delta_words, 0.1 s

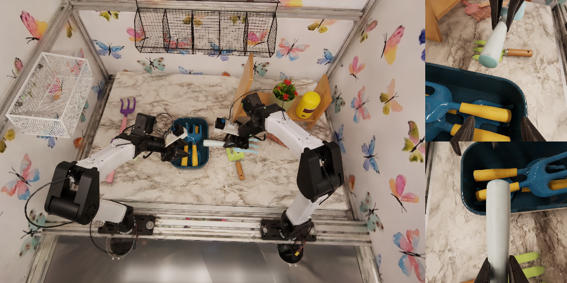R 70 778 415, -62 78 -6, 6 12 99, 19. L -93 786 391, 85 52 10, 19 -11 -98, 50. Camera 914, 2 88 48, 100 -2 0

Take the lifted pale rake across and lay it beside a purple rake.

R left 4 down 5 near 13 tipnear 5 ccw 2 tipleft 3 close 7 L right 20 up 15 away 9 tipaway 4 cw 5 tipright 4 open 1
